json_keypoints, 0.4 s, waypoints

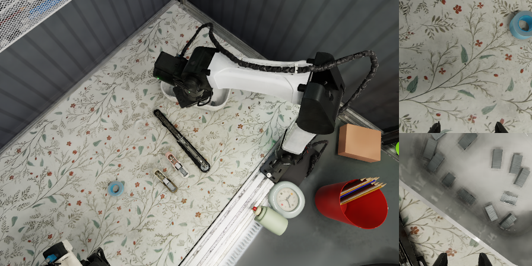R 353 -223 117, 20 -13 -97, -41 -91 4, 23. L 245 295 129, 48 -10 -87, -21 -98 0, 47. Camera 139 -8 760, 18 -21 -96, -76 -65 0
{"right": {"points": [329.4, -207.5, 233.2, 361.9, -203.4, 115.8, 344.2, -242.3, 117.3]}, "left": {"points": [187.3, 307.4, 233.7, 237.9, 262.4, 129.1, 252.0, 327.9, 129.2]}}

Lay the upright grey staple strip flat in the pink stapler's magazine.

{"right": {"points": [383.2, -284.9, 217.7, 411.8, -275.4, 99.5, 391.0, -314.4, 99.6]}, "left": {"points": [187.3, 307.5, 233.6, 237.6, 262.2, 129.0, 251.9, 328.2, 129.0]}}
